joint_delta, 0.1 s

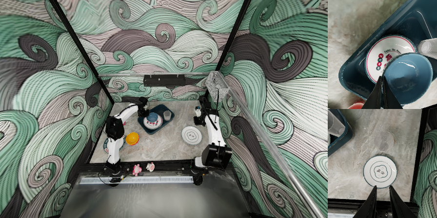R joints -11 81 78 -69 -5 -16, 298 -344 206, 32 3 -95, 9 -100 0, 27. L joints -22 125 111 -61 3 -21, 442 105 111, 21 -17 -96, -6 -99 16, 5. Camera -135 -70 894, 65 0 -76, -1 -100 -1

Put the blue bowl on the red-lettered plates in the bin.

R500500500500500500501 L498506422600492501495
